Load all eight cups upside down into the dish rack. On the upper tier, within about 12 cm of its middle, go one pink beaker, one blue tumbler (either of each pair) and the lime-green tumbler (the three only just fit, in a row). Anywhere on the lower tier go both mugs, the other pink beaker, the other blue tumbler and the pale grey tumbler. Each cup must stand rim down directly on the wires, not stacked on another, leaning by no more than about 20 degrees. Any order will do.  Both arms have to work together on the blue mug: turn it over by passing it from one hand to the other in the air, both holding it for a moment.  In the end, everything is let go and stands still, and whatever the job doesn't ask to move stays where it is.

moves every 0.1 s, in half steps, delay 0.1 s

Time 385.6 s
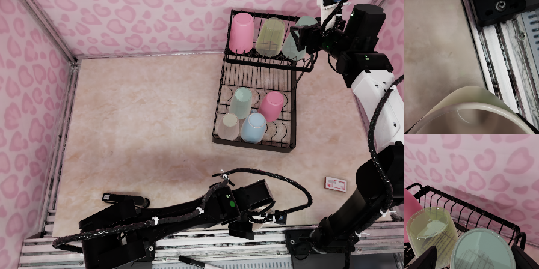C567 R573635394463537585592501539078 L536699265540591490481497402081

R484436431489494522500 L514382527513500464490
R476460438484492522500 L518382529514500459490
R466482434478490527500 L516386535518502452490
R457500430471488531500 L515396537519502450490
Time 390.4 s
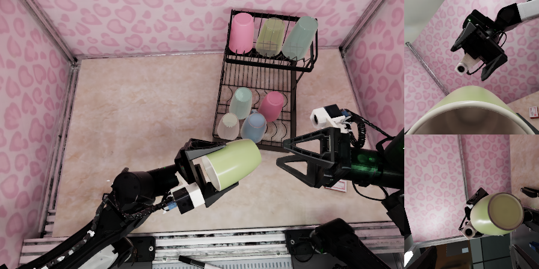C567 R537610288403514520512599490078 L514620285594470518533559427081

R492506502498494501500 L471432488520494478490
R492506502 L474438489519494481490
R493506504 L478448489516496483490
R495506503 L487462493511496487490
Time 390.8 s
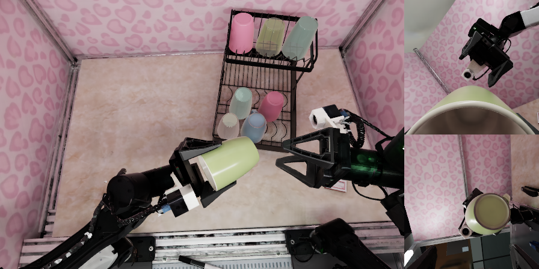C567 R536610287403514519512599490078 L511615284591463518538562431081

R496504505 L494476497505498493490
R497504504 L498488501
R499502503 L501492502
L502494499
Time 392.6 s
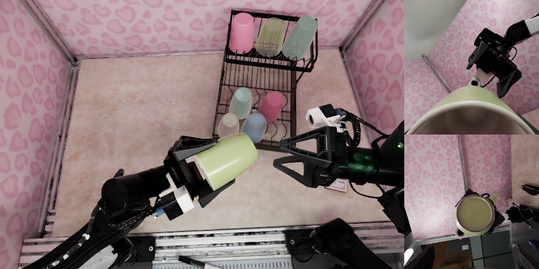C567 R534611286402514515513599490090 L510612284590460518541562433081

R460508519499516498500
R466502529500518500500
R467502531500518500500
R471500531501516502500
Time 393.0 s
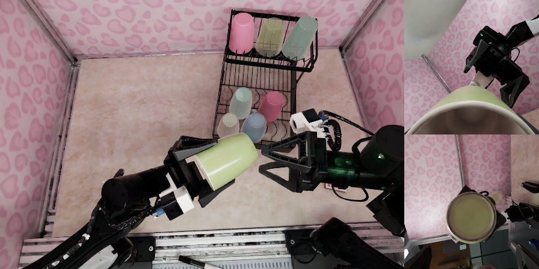C567 R528612285402516515514598490090 L510612284590460518541562433081

R471500527501514502500
R475498525501512502500
R475496522501510502500
R479496520501508502500
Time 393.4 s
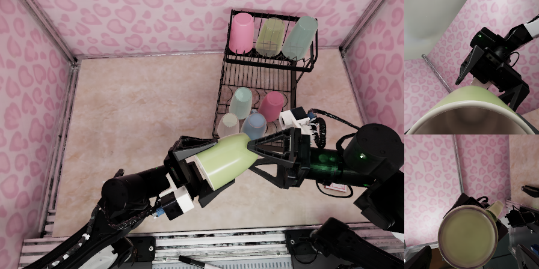C567 R522615288403518518516598488090 L510612284590460518541562433081

R479494516502508504500
R481494515502506504500
R480494513502506504500
R485496515501506502500
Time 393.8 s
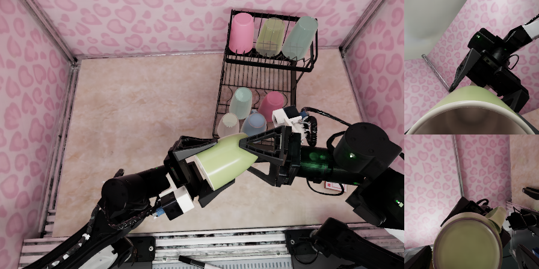C567 R519615289403517519515598489090 L510612284590460518541562433081

R484496513501506502500
R484496513501506502500
R485494510499506503500
R489492510499506503500
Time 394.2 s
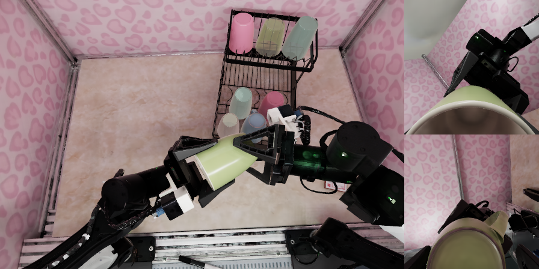C567 R516616290403518519516598489090 L510612284590460518541562433081

R496492509501506502500
R498490510502506504500
R499490507502506504500
R499490507
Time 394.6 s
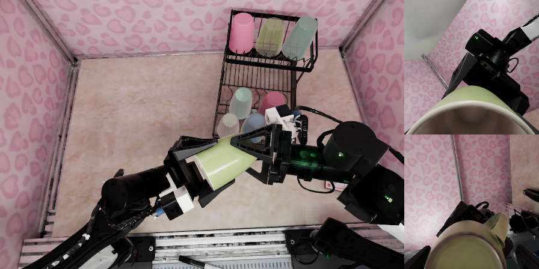C567 R516615291403517520515598489090 L510612284590460518541562433081

R498494505
R500496504
hold
hold
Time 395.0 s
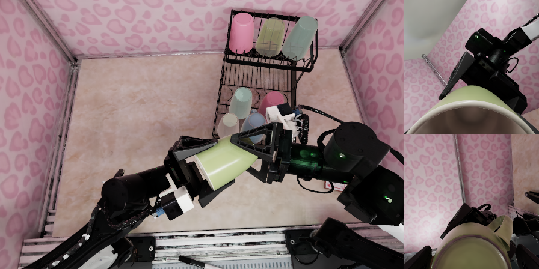C567 R516614291404516522514598489090 L510612284590460518541562433081

hold
hold
R499500498500498500460
R499500498500498500460
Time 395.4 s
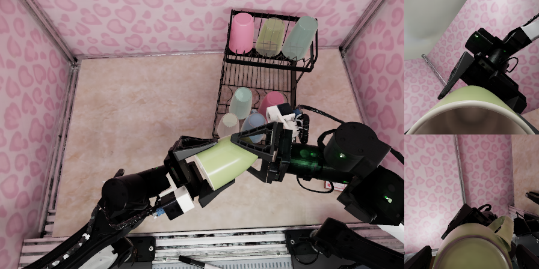C567 R516614291404516522513598489074 L510612284590460518541562433081

R499502498499498498460
R499502498499500498460
R500502500499500498460
hold
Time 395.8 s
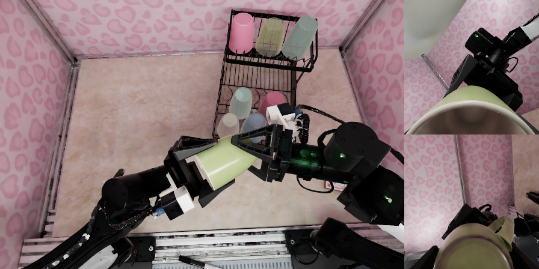C567 R516614291404516522514598489075 L510612284590460518541562433081

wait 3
L498500501502500499514
L500500500502500499510
L500500500502500499509
R503490496 L503508501
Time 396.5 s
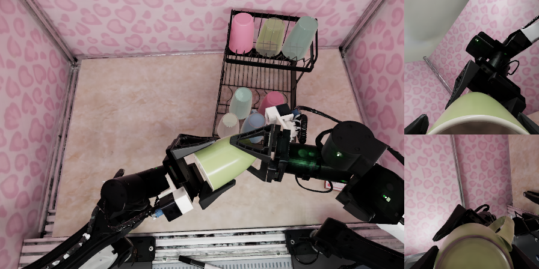C567 R515617292404519522516598486075 L510611284589458517542563434090

R504484495505498504490 L502508504
R504484495505498506490 L501506502
R504484495507498505490 L494510501
R504484495505498504490 L484514499
R503484494505498504490 L475518495
R503484494505498504490 L465524494
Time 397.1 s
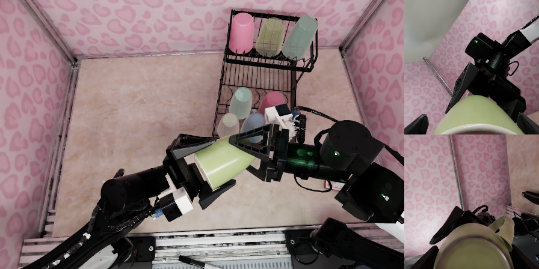C567 R515617292404519522516598486075 L509611283589459517542563434090

R503486494505498504490 L458530493
R503488494 L456532494495500503500
R504492498 L452536491492502502500
R503498501502500499490 L451540488492502502500
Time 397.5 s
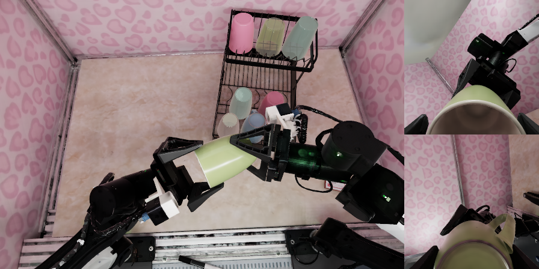C567 R516615292404517522515598488075 L502612282589457517543564436091

R511518526508502489490 L459544478492504502500
R521538548512506480490 L469544467491506500500
R524544558515508476490 L481540467491506500500
R525552564516508474490 L491546471488508502500
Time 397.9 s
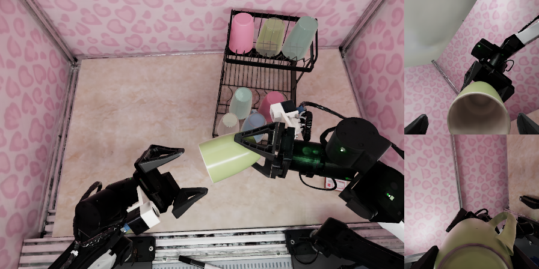C567 R519618296406522526521598492075 L495613277586452516547564440091

R527552565517506473490 L501554481483506507500
R534548568519504472490 L507560487480506508500
R538550568522504468490 L511562494478506509500
R541552564523504467490 L512564501478504509500
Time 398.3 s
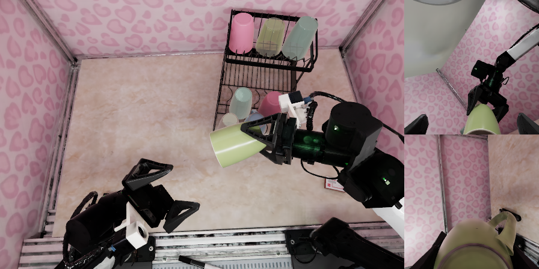C567 R526626306411533532534594498075 L492612270584448513549565441091

R537550553523502470490 L514564509476504510500
R538554550523504466490 L512560514477502512500
R539560552525504462490 L510558519478502514500
R542566555529508456490 L510556524479502516500
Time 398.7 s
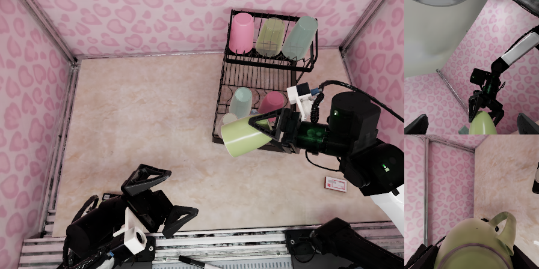C567 R532633312418543537548587508075 L491614269583447513550563441091

R547568559529512453490 L510558528479504516500
R551572559530512450490 L510556528480506517500
R557580561528514449490 L512558527480508517500
R564586561526514446490 L512556523480510517500
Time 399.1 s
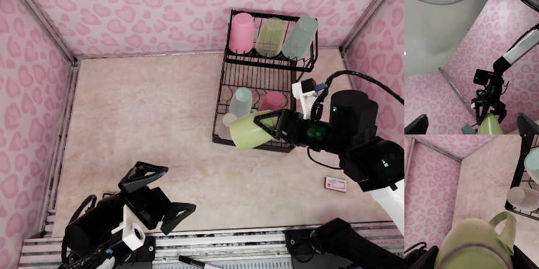C567 R539639319428551548565573520075 L490614272584447516551563441091

R568586561523514445490 L512554519480510517500
R573574561526514446490 L511552517479510516500
R578566558526512446490 L509550518479508516500
R582556554526512446490 L508550520479508516500
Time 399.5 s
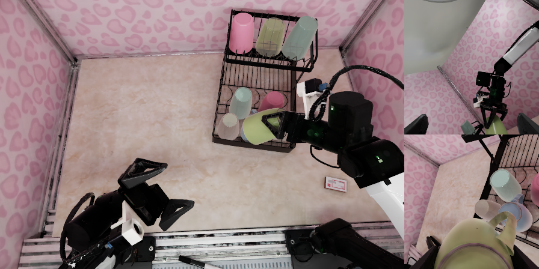C567 R549648325444560558582552524075 L489615273584449515550564441091

R583544551526510446490 L509550525479508516500
R588544538525506444490 L509550525479508516500
R592546524525504444490 L509548525479508516500
R584562505515498447490 L506544520481508515500
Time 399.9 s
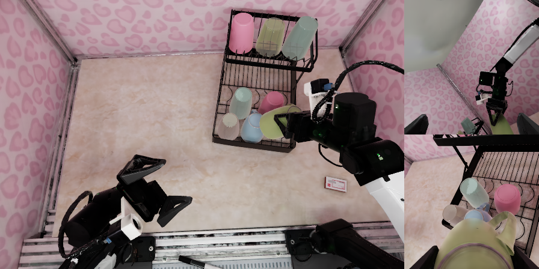C567 R561654329461565565592528528075 L488616275585451517549564441091

R570562495510492454490 L507540517481508515500
R552558495505490461490 L507540517481508515500
R538550496503492471490 L508538516480508513500
R522548502497494477490 L509536518480508513500
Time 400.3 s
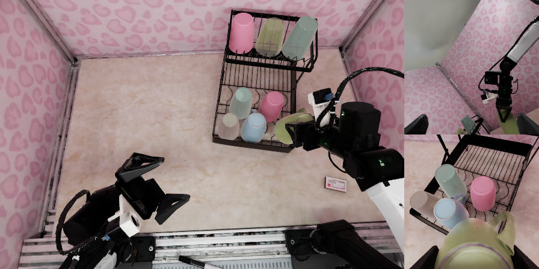C567 R569661327469569566594510534075 L487617276586452517548565441091

R513544507492496481490 L511536517481508512500
R507542512492496484490 L510534515481506512500
R507546512488498486490 L510532515481506510500
R506542511489500488490 L509532513481506510500
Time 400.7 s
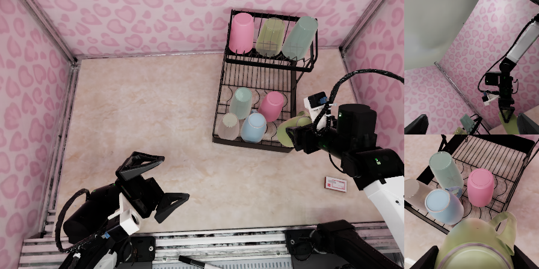C567 R569665327471572563592504538075 L487617276587453516546566440091

R506538511489500488490 L508532516481506510500
R505538509490500489490 L508530516482504509500
R502538508489500488490 L506524515486504507500
R504532507490502489490 L505522513488502507500
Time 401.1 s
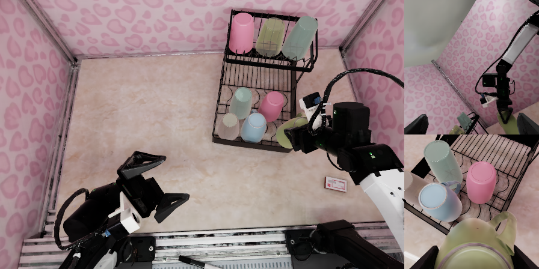C567 R569669328472575560592503540075 L487618277588456516544565438091

R504526507494502492490 L505520513487502505500
R507520505495504494490 L505516509488502504500
R507516505495504494490 L505516509488502504500
R507516505495506496490 L504516507491502505500
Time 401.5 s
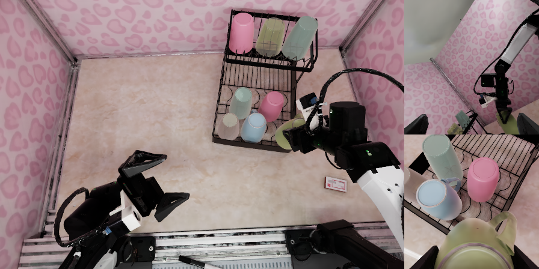C567 R569670328472576559591502541075 L487619278589457517543564436091

R507516505495506496490 L503512505493502504500
R507514505495504496490 L502508504
R504510503 L502506504
R501504502 L499504503
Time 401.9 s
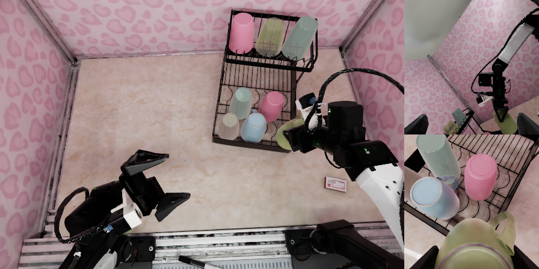C567 R570672328475578557592500540075 L488621278589459517541563434091

hold
hold
hold
hold
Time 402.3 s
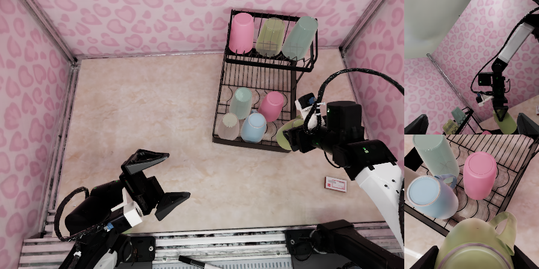C567 R570672329475578557592500540075 L488621279590459518541562434091

hold
R490496516
R484494533
R476498549
R473500557
R479518547505502502490
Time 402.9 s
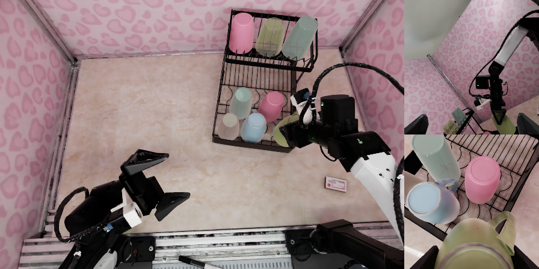C567 R567674334475580555591501540075 L488621278589459517542563434091

R487532536507502501490
R495524521508504503490
R500534509505502502490
R502542504
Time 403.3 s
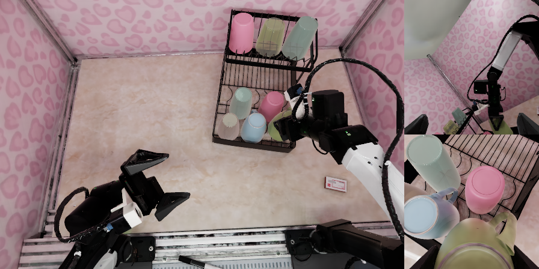C567 R565676338475578557592501540075 L488621278589459517542563434091

R501538502
R501538502
R502532504
R502530504
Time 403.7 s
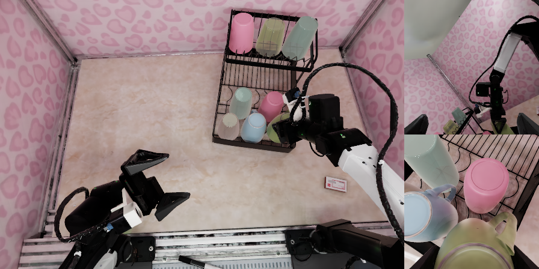C567 R565681338475578557592500540075 L488621278589459517542562434091

R503530501
R502530499
R504528498
R504530498
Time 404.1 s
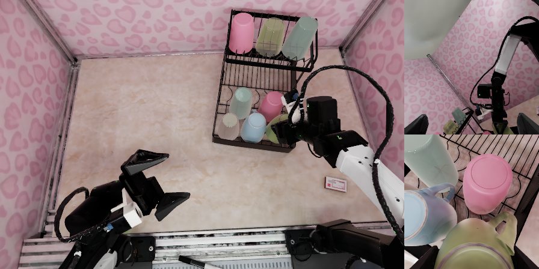C567 R565684338475578557592500540075 L488621278589459517542562434091

R504530498
R504526498
R504520498
R504516498
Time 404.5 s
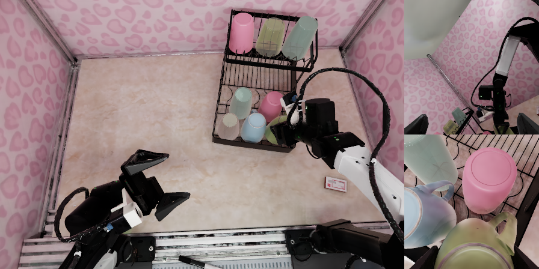C567 R565686338475578557592500540075 L488621279589459517542562434091

R504514498
R504514495
R504516495
R504514495
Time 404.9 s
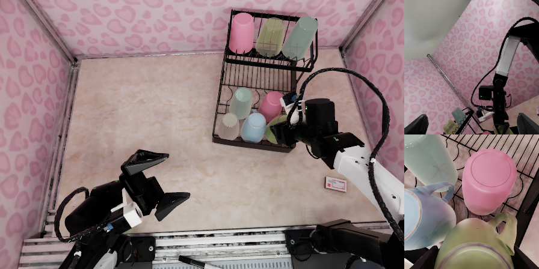C567 R565686338475578558592500540075 L488621279589459517542562434091

R504508498
hold
hold
hold
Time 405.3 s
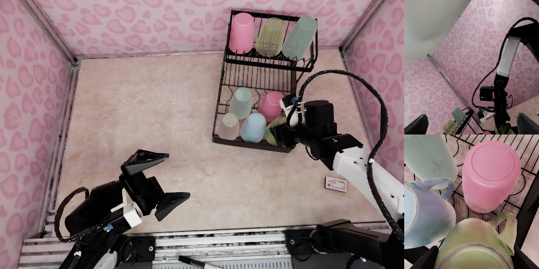C567 R565687338475578558592500540075 L488621279589459517542562434091

R499502498500500500517
R499502498500500500517
R499500498500500500516
R504508491
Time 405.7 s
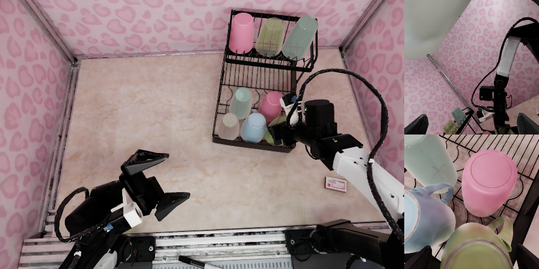C567 R564686340474575560592500540090 L488621279589459517542562434091

R504512486492500497500
R504512486492500497500
R504496482492500497500
R508476480493500499500
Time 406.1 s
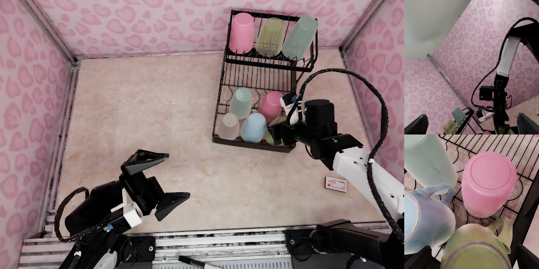C567 R565687339474577559592500540090 L488621279589459517542562434091

R508448477
R509420479
R510392477
R515384468
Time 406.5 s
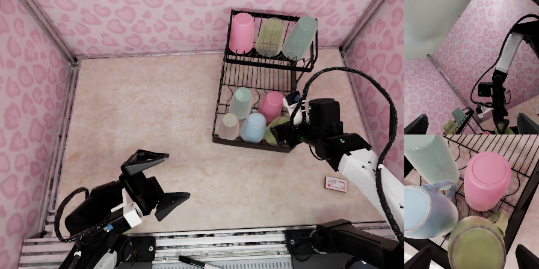C567 R565677336475577559592500540090 L488621279589459517542562434091

R512420471
R509464475495498498500
R505502479490498498500
R503510485492498497500
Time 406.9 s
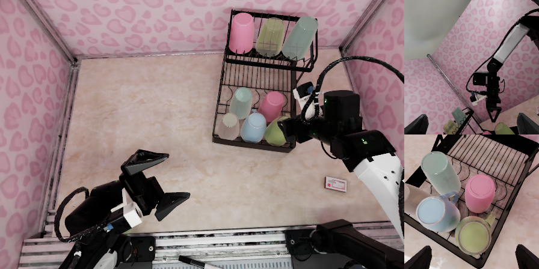C567 R567667333475576560592500539090 L488621279589459517542562434091

R501504493
R500500496
hold
hold
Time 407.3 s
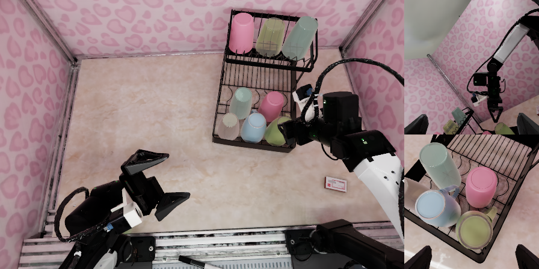C567 R567668332475578558592500539090 L488621279589459517542562434091

R498496501
R499494503
R499494503
R499494503
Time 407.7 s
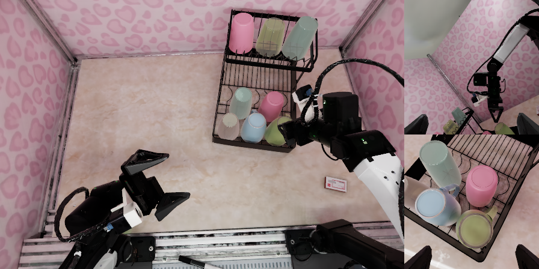C567 R567668332475578557592500540090 L488621279589459517542562434091

R499494503
R499494503
R501496502
hold
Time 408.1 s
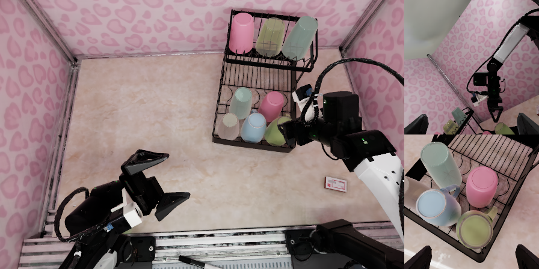C567 R567667332475578558592500540090 L488621279589459517542562434091

hold
hold
hold
hold
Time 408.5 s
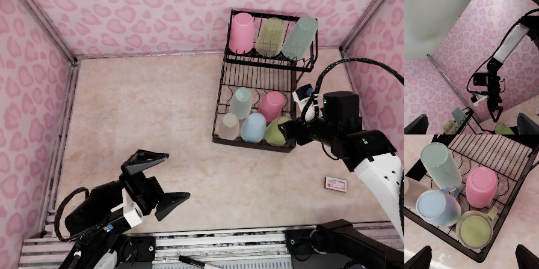C567 R567667332475578558592500540090 L488621279589459517542562434091

hold
hold
hold
hold
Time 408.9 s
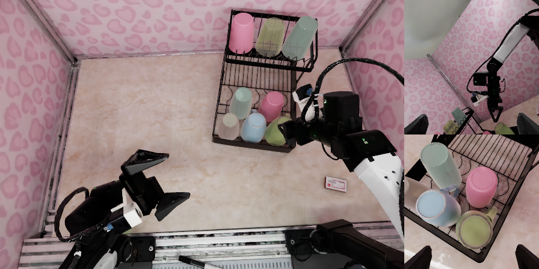C567 R567667332475578558592500540090 L488621279589459517542562434091

hold
hold
hold
hold
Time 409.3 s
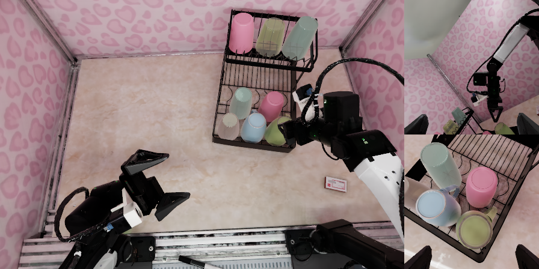C567 R567667332475578558592500540090 L488621279589459517542562434091

done
